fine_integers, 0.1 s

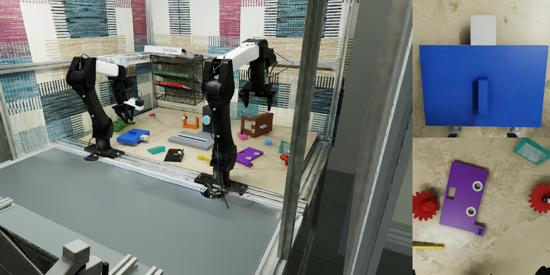R 251 -348 253, 24 0 -97, 0 -100 0, 94. L 172 296 113, 3 -25 -97, -100 -10 -1, 35. Camera -864 -705 576, 82 44 -37, 47 -88 0
25130,-34786,25251,31162,-44,3827,9360,17188,29568,11323,21935,-19908,2940,3457

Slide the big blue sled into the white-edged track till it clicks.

25109,-34781,25244,31164,-44,3819,9360,17306,29135,9170,21967,-19862,2885,3387
